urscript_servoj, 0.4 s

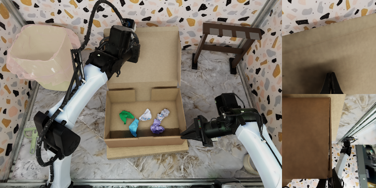R joints 4 74 56 -71 -52 93, 191 -161 174, -2 79 -62, -100 -3 0, 8. L joints -30 123 126 -38 -9 -7, 535 35 278, 79 -26 -55, -31 -95 1, 0. Camera -4 -1 850, 48 0 -87, 0 -100 0
servoj([0.0639, 1.2866, 0.9782, -1.2439, -0.9077, 1.6290]) # right
rq_move(233) # right
servoj([-0.5311, 2.1397, 2.1904, -0.6574, -0.1632, -0.1149]) # left
rq_move(255) # left

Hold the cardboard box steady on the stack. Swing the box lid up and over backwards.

servoj([0.0639, 1.2867, 0.9782, -1.2443, -0.9078, 1.6273]) # right
rq_move(255) # right
servoj([-0.4835, 2.4474, 2.4401, -0.9069, -0.0954, -0.1227]) # left
